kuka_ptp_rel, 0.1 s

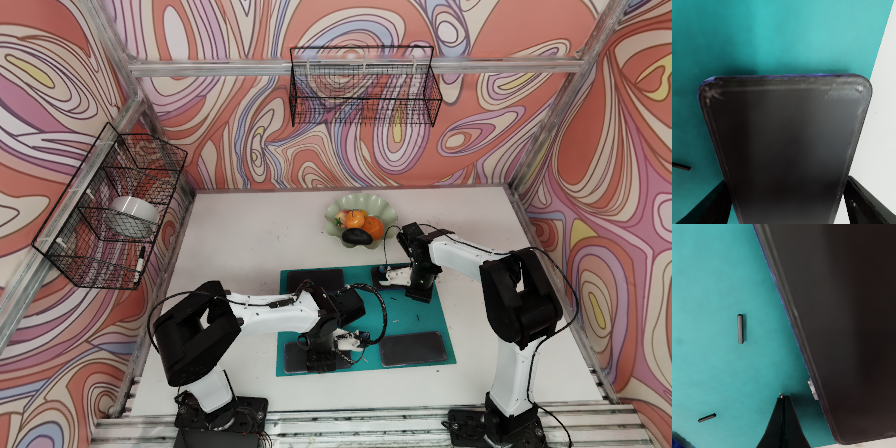R joints 26 114 74 -51 1 -52, 317 -156 15, -1 -1 -100, 98 -22 -1, 0. L joints -55 95 52 -49 0 27, 143 93 21, -3 3 -100, -99 -14 3, 76. Camera -130 32 888, 62 4 -78, 6 -100 -1

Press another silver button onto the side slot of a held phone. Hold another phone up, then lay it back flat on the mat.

R: PTP_REL {A1 0.11, A2 -0.49, A3 1.09, A4 -2.65, A5 -0.02, A6 0.19}
R: GRIP(0.0)
L: PTP_REL {A1 -1.96, A2 -3.48, A3 -1.66, A4 3.49, A5 -3.27, A6 2.02}
L: GRIP(58.2)
